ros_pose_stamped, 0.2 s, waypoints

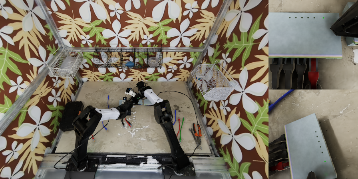R 484 29 38, -2 72 -69, 93 -23 -27, 0. L 409 60 23, 63 1 -77, 2 -100 0, 6. Camera -97 -48 886, 65 4 -76, 4 -100 -2
right_pose: {position: {x: 0.4837, y: 0.0286, z: 0.0385}, orientation: {x: -0.756, y: -0.525, z: -0.213, w: 0.328}}
right_gripper: {position: 0.0000}
left_pose: {position: {x: 0.4094, y: 0.0597, z: 0.0228}, orientation: {x: -0.942, y: -0.011, z: -0.336, w: 0.003}}
left_gripper: {position: 0.0056}

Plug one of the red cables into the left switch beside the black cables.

right_pose: {position: {x: 0.4804, y: 0.0229, z: 0.0108}, orientation: {x: -0.772, y: -0.518, z: -0.190, w: 0.317}}
left_pose: {position: {x: 0.4138, y: 0.0616, z: 0.0230}, orientation: {x: -0.942, y: -0.011, z: -0.336, w: 0.003}}
left_gripper: {position: 0.0000}
